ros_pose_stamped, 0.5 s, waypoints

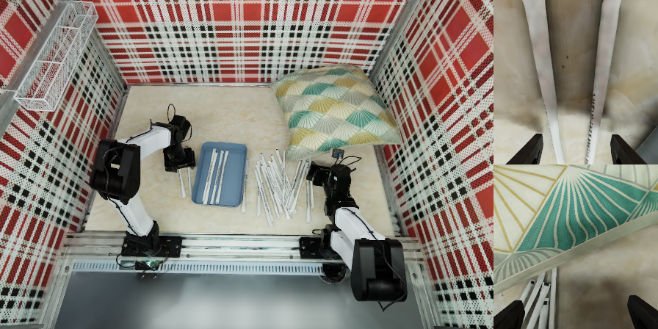R 285 -310 74, 88 -4 -48, -10 -99 -9, 87. L 299 229 22, 1 -1 -100, 21 -98 1, 59. Camera -186 -32 944, 48 1 -88, 1 -100 -1
right_pose: {position: {x: 0.2853, y: -0.3097, z: 0.0738}, orientation: {x: -0.857, y: 0.066, z: -0.511, w: 0.015}}
right_gripper: {position: 0.0870}
left_pose: {position: {x: 0.2987, y: 0.2289, z: 0.0219}, orientation: {x: 0.994, y: 0.106, z: 0.006, w: 0.005}}
left_gripper: {position: 0.0586}

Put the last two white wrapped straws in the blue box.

right_pose: {position: {x: 0.2854, y: -0.3097, z: 0.0739}, orientation: {x: -0.857, y: 0.066, z: -0.512, w: 0.015}}
left_pose: {position: {x: 0.2976, y: 0.2292, z: 0.0129}, orientation: {x: 0.994, y: 0.108, z: -0.008, w: 0.000}}
left_gripper: {position: 0.0589}
